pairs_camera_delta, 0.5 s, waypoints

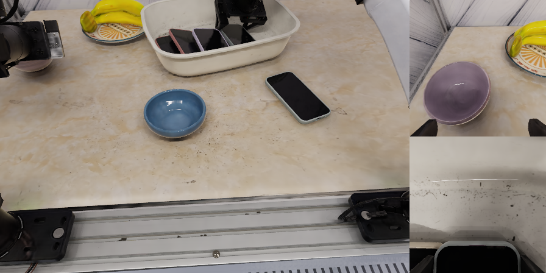R 75 -302 757, -28 27 92, 94 -12 32, 75. L -359 -200 569, -24 -37 90, 97 -13 20, 87. Camera 410, -2 -65 -76

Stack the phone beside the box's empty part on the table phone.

R: position x=+38 y=-37 z=-170 rotation rx=+3.4 ry=+1.8 rz=-3.4 grip=-15 | L: position x=+0 y=+0 z=+0
